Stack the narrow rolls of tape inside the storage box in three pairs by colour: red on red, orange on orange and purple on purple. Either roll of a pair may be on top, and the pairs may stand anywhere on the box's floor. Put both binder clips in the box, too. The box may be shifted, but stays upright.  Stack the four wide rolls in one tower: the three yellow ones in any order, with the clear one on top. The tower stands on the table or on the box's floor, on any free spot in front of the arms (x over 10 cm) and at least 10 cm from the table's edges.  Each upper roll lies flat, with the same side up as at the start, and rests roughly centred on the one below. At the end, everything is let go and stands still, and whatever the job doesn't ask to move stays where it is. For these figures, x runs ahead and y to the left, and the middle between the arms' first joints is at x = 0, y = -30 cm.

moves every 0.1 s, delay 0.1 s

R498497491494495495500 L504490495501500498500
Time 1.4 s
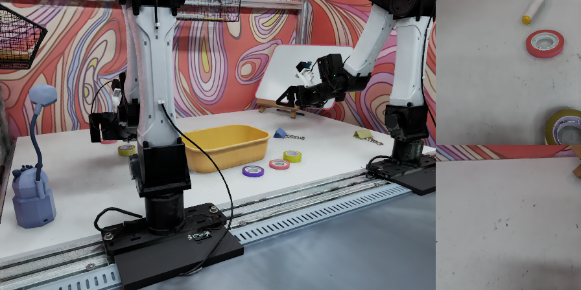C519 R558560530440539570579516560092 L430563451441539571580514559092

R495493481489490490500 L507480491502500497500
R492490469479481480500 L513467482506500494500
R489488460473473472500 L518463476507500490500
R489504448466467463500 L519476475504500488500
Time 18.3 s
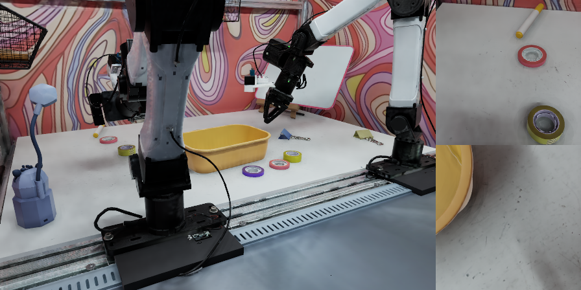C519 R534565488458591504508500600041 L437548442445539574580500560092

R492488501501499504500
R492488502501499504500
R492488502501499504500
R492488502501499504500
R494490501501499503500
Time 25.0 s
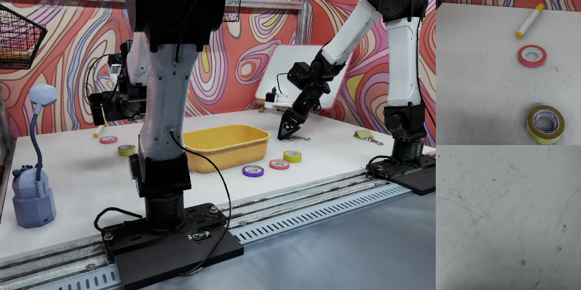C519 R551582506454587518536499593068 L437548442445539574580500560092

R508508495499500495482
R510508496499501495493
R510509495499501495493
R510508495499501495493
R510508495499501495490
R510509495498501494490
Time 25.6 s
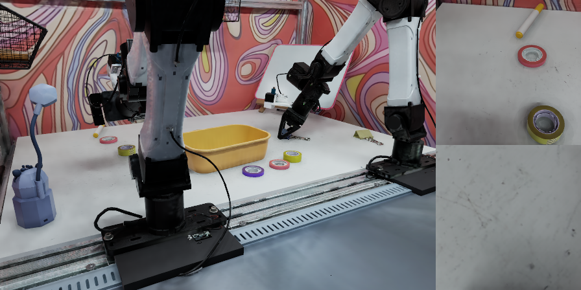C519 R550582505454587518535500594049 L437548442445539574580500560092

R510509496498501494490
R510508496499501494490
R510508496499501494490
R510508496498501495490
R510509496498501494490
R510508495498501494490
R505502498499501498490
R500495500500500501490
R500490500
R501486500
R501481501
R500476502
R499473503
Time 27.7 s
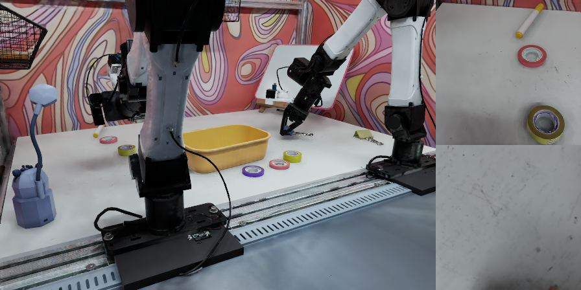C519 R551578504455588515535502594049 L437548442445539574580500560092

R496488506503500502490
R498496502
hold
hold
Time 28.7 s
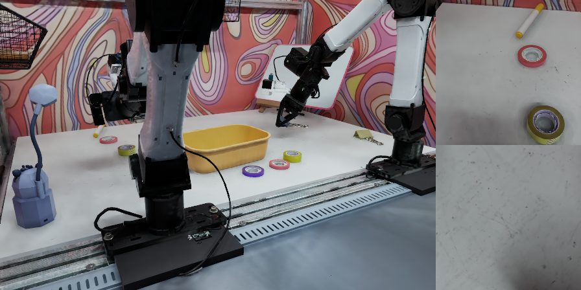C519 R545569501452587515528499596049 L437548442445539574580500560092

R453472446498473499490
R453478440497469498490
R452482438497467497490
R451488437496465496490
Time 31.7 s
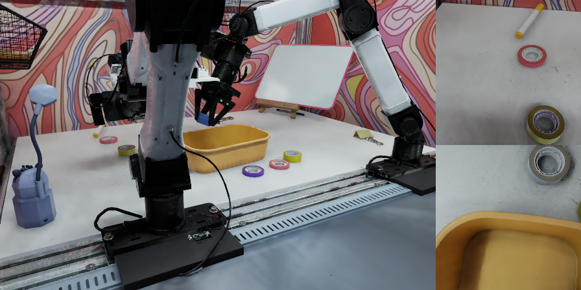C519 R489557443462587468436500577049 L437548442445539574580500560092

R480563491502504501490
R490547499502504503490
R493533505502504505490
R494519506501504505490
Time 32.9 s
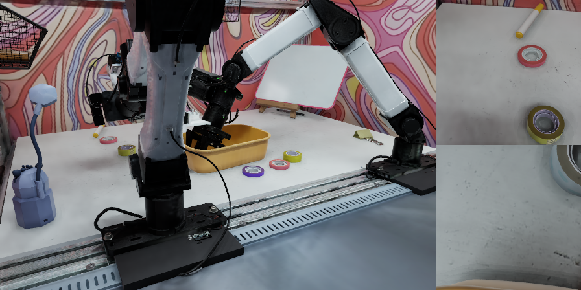C519 R484580438460586468436499577049 L437548442445539574580500560092

R500502503
R499499503
hold
hold
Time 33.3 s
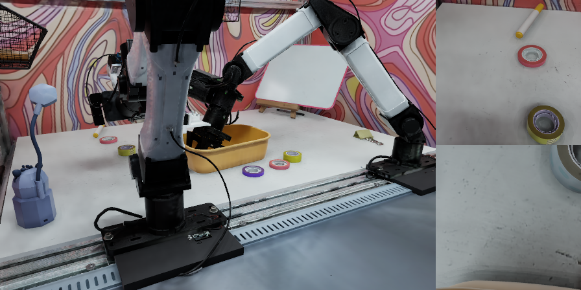C519 R484580438460586468437500578049 L437548442445539574580500560092

hold
R501501503502500499490
R502502505503500498490
R502502504503500498514
R501502503502500498509
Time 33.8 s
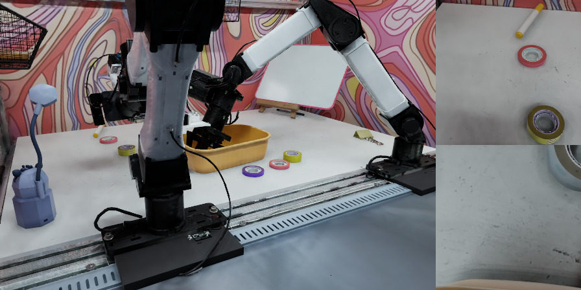C519 R485581439460586469438499578050 L437548442445539574580500560092

R501501502501500499505
hold
hold
hold
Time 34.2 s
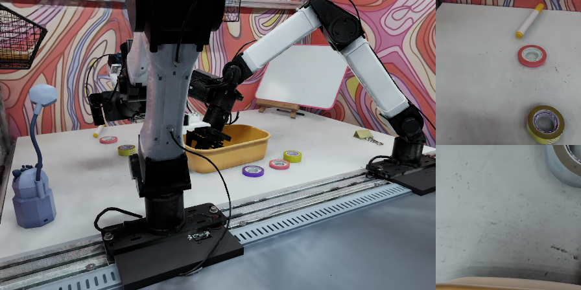C519 R485581439460587470438499578057 L437548442445539574580500560092

hold
R499483499499499500500
R497466498498499502500
R499450499498501502500
R503439500498503502500
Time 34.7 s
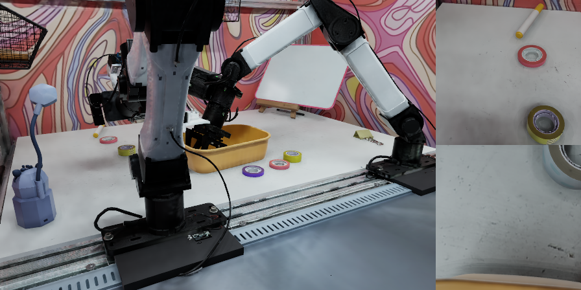C519 R484578439461587470438499578057 L437548442445539574580500560092

R523436507499510500500
R540437515500516499500
R560451525500522497500
R571467532501527494500
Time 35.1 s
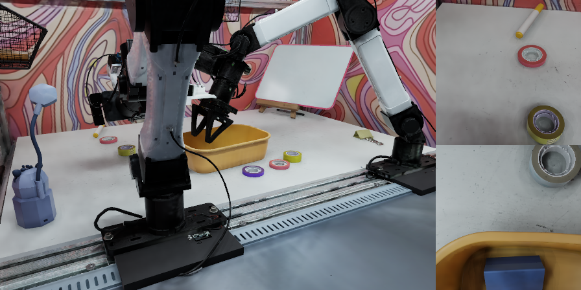C519 R491562441458587473445499583057 L437548442445539574580500560092

R575481534500531492500
R574487534500533492500
R574488534500534492500 L511499499499501499500
R574488534500536492500 L522499499498503498500
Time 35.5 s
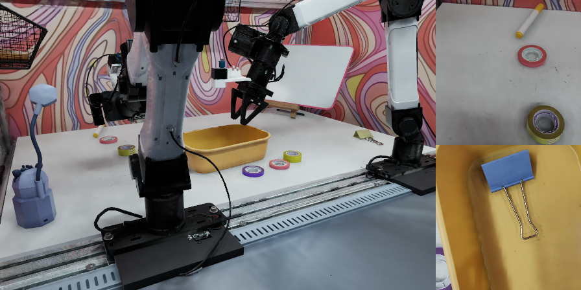C519 R514555452460590486471502596057 L437548442445539574580500560092

R575490534499537492500 L543502496494505496500
R576494533497538492500 L556508492490505494500
R578498532496538491500 L567515489485506492500
R579501531495538491500 L568517486482505491500
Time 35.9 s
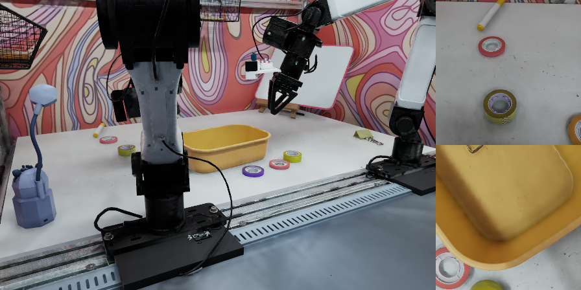C519 R537552464463593500509504600057 L454547444457543580588499548092

R579504529494538491500 L568519484478505492487
R580505527493537491500 L566521482476505493487
R579508525492535492500 L565522481475505494493
R578510524492534493500 L565524480474505496500
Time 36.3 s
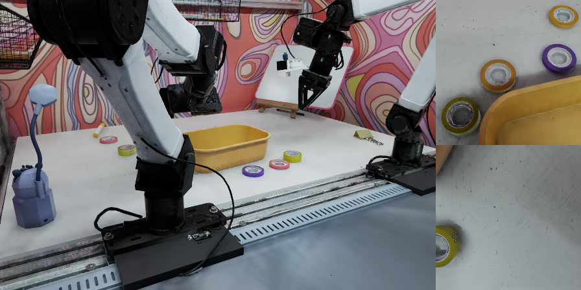C519 R562552477473596509549506587057 L483549443476559577595496532080

R576515522492531494500 L566523480475506497500
R574517520492528496500 L566518482477506498500
R571520520492525497500 L567519484478507498500
R568521520492522498500 L569521484478507499500
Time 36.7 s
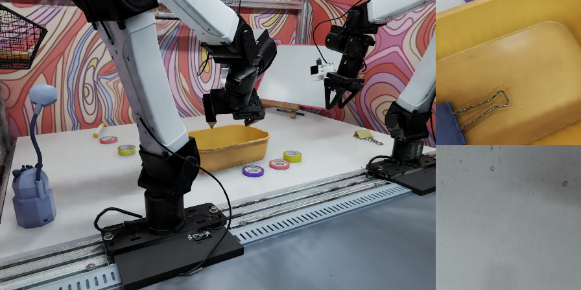C519 R588556488483598511581508559057 L509555441489576564598498519079

R560524519493517500500 L564523484479507500500
R553523519495513501500 L560523484481506500500
R538517517498507501500 L542519486485503501500
R526512514500503501500 L529516487489501502500
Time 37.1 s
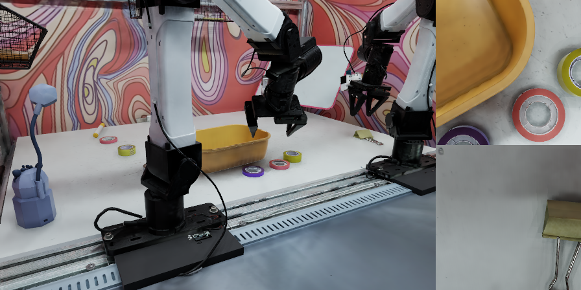C519 R609563494487599506593510534057 L533561439498587550600498508079

R511504511 L511510490492499503500
R504499509503498501500 L500507492494499504500
R500497507503498501500 L494505494496498504500
R499497505502498502500 L493504495497498504500
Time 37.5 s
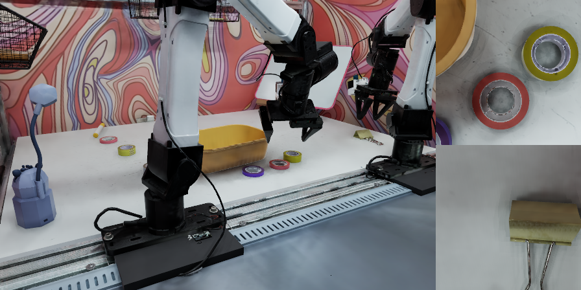C519 R614566496488599505594510532057 L540564437500589545600497506079

R499498504 L493504496497498504500
R498498503 L493504496497499504500
R498498502 L494504496497499504500
R499499501 L496502498498499503500
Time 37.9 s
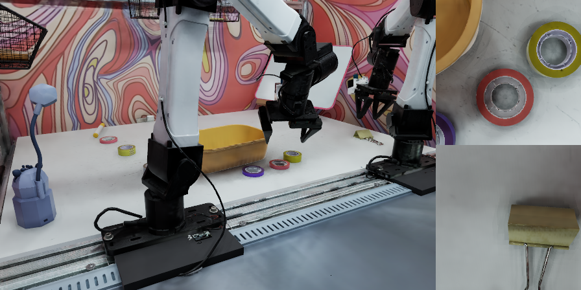C519 R614565497486599506594511533057 L539564436498590544600498507079

L498501499
hold
hold
hold
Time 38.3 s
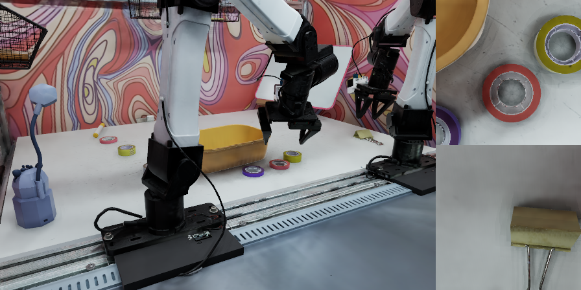C519 R614565497486599506593512534057 L538565436496591542600500508079

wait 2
L502505516502500501492
L504511530504500502492
L502527533504500503500
L496539531503500504500
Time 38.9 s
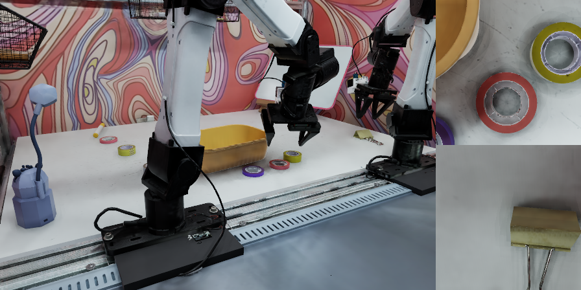C519 R614565497486599506593512534057 L539567439495591542600502508072

L495535519504501502500
L495529510504502500500
L498518501503503498500
L503512499502503497500
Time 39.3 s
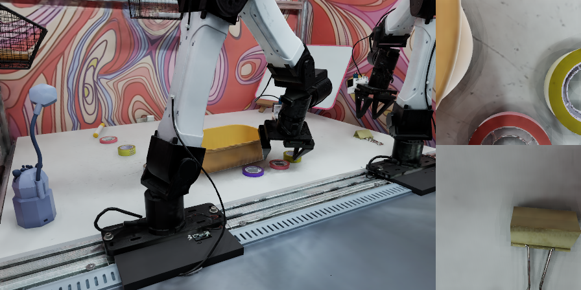C519 R614565497486599506593512534057 L538578444492590543599504509072

L503508499502502498500
L501506499
L499506498
L497506498
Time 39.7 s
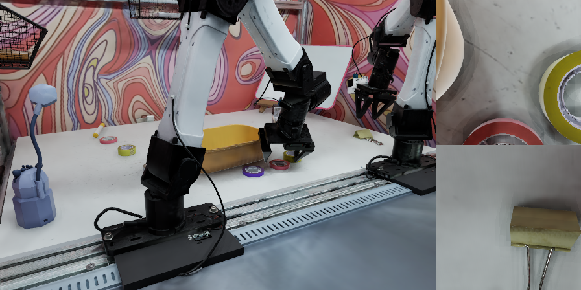C519 R614565497486599506593512534057 L539579444495589545600501509072

L497506498
L496506497
L497505498
L499503499
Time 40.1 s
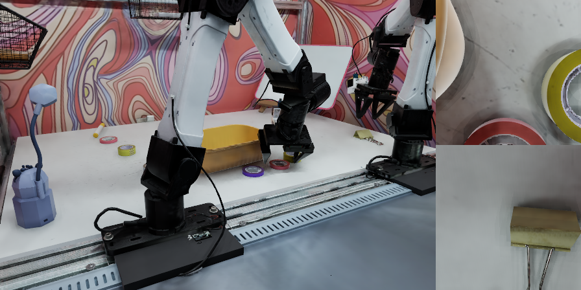C519 R614565497486599506593512534057 L538580444495589545600502509072

hold
hold
L500503501499501498500
L499506502498501497500
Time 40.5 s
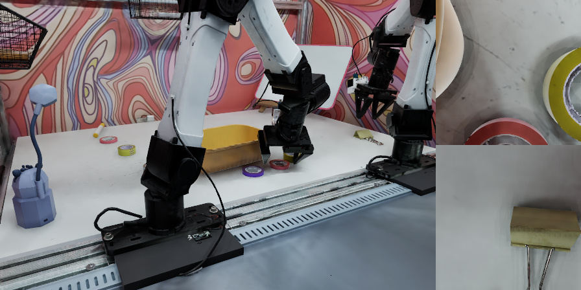C519 R614565497486599506593512534057 L538580444495589545600502508072

L497509498497501498500
L494511496
L494510495
L493510493496500501500
